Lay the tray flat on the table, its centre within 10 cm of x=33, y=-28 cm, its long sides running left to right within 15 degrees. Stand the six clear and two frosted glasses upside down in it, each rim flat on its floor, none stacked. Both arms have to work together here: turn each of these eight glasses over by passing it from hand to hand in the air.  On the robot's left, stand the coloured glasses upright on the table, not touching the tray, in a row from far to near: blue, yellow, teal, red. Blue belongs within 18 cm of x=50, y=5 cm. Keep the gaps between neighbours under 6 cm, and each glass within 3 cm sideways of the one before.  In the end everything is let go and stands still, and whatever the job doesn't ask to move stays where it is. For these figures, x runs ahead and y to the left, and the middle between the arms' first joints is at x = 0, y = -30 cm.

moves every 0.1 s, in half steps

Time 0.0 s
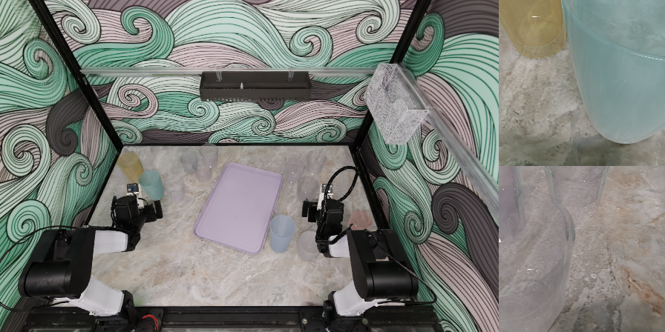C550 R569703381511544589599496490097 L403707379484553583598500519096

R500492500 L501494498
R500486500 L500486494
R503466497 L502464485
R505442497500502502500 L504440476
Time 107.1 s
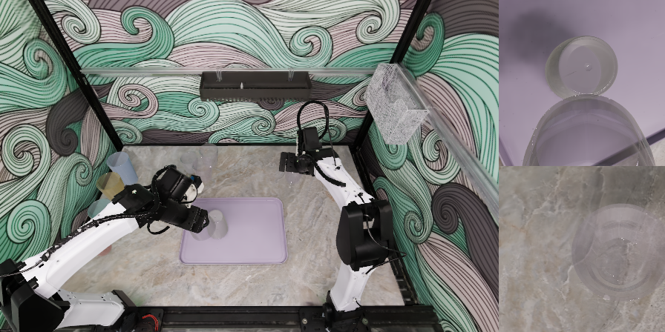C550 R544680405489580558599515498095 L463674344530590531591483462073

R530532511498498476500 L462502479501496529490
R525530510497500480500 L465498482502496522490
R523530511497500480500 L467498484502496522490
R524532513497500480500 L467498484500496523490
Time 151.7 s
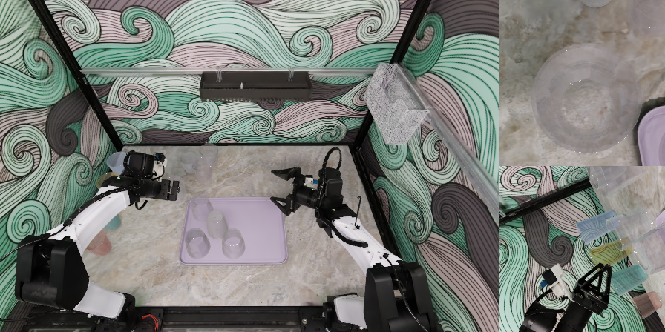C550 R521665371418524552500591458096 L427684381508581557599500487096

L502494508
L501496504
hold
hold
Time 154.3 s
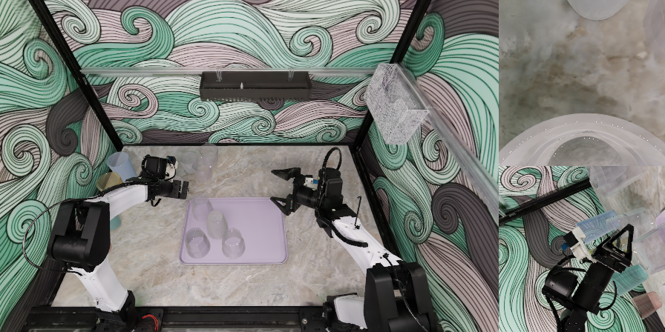C550 R521665371418524552500591458096 L429704396509581558599499486096

L502492508
L501496504
hold
hold
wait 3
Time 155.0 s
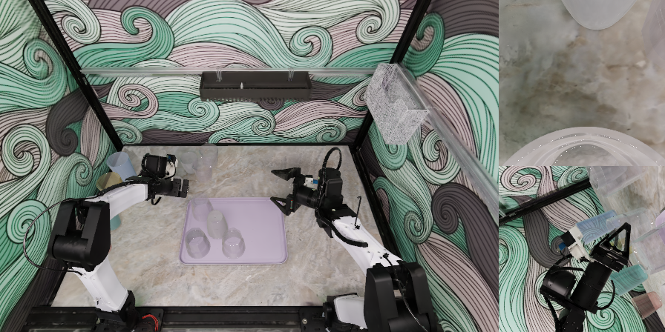C550 R521665371418524552500591458096 L430703397509581559599499486096

L498502499500500500471
L498502499500500500471
L500502498500500500484
L501502498500500500486
L500502498500500500486
L500502498500500500486
L500492498
R498500500502500500500 L501484498
R498500500504498501500 L501456498500500498490
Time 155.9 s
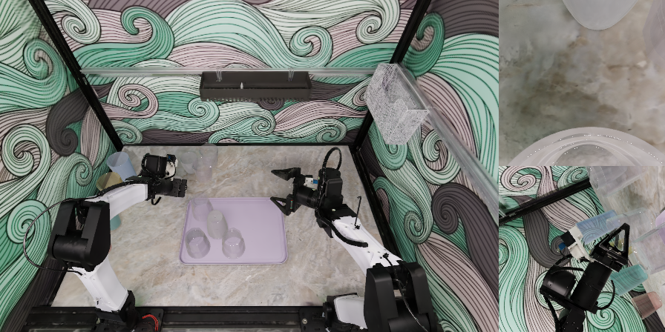C550 R521665371418524552500591458096 L429703397509581558599499486082

R496500501 L501428496
R494500501506498500500 L511402493498498490490
R494502500506496500500 L519386487498496484490
R495504497506496500500 L520402482498496484490
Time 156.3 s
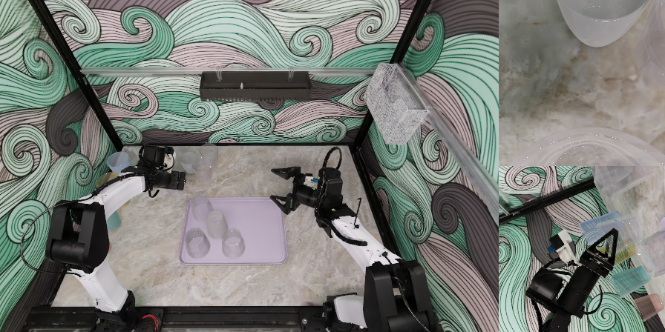C550 R520664372418522553499592461096 L430692398509581558599497488082

R493506498508496500500 L532410471493494473490
R489506497508494500500 L546418464488494462490
R491504498508494500500 L543436466490496468490
R487502497510492499500 L553428464490494461490
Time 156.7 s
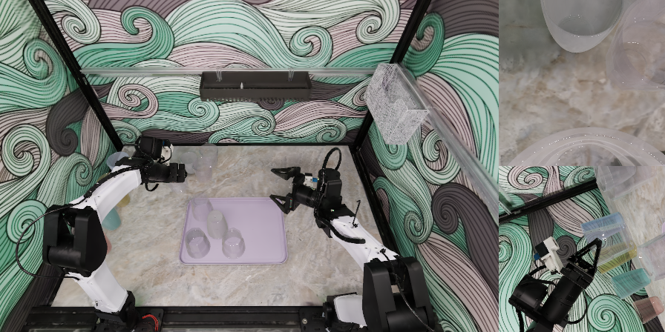C550 R520665373418520553499593463096 L434684396517582555599484494082

R484502496513490501500 L558422461489492455490
R482502494516490500500 L568412460489490447490
R480504493519488501500 L574406459490490443490
R478500493521486501500 L576408456489490439490
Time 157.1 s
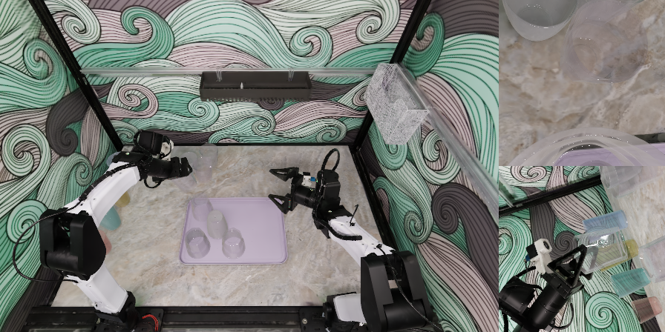C550 R519666373416518552499594467096 L441678394528581552594467501082

R476498496523486500500 L578414456487490439490
R476496496523486500500 L576422456487490439490
R476496494523486500500 L578424458486490437490
R478496493523488500500 L576430458486490437490
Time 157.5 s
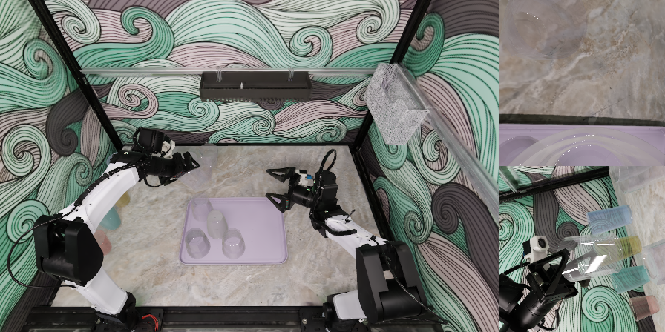C550 R516666374414512549500597475096 L451669389546574549580442513082

R478498493523488500500 L577436460488490437490
R478498493523488500500 L577448460488490437490
R478498495523488500500 L577454462488490437490
R478498495523488500500 L576456466490490436490
